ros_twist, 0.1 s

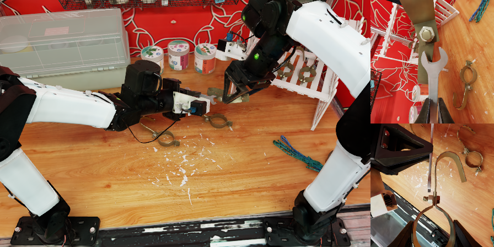R 244 -126 232, -4 39 -92, 55 -76 -34, 50. L 305 -37 176, 52 -79 -33, -51 2 -86, 10. Camera -254 -4 708, 65 -1 -76, 0 -100 1

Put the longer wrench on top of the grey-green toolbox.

right_twist: {linear: {x: 0.021, y: -0.038, z: 0.016}, angular: {x: -0.05, y: -0.07, z: -0.13}}
right_gripper: {position: 0.007}
left_twist: {linear: {x: -0.009, y: 0.022, z: -0.001}, angular: {x: 0.02, y: 0.02, z: 0.01}}
left_gripper: {position: 0.000}
